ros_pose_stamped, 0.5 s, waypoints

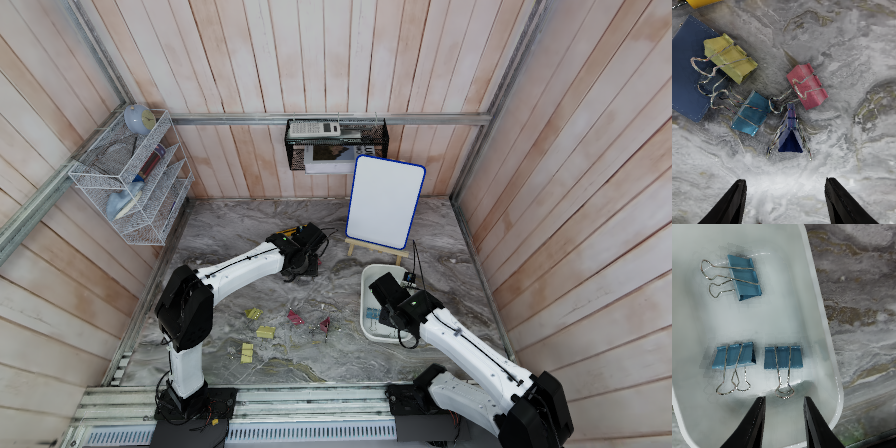R 192 -244 102, 36 -15 -92, -33 -94 2, 33. L 356 38 96, 39 -1 -92, -3 -100 -1, 56. Camera -115 -60 895, 63 -1 -78, -2 -100 0
right_pose: {position: {x: 0.1916, y: -0.2435, z: 0.1017}, orientation: {x: 0.966, y: -0.162, z: 0.195, w: 0.044}}
right_gripper: {position: 0.0325}
left_pose: {position: {x: 0.3558, y: 0.0383, z: 0.0955}, orientation: {x: -0.980, y: 0.017, z: -0.199, w: 0.001}}
left_gripper: {position: 0.0559}

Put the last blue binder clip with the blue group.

right_pose: {position: {x: 0.1932, y: -0.2422, z: 0.1074}, orientation: {x: 0.965, y: -0.166, z: 0.198, w: 0.039}}
right_gripper: {position: 0.0330}
left_gripper: {position: 0.0569}
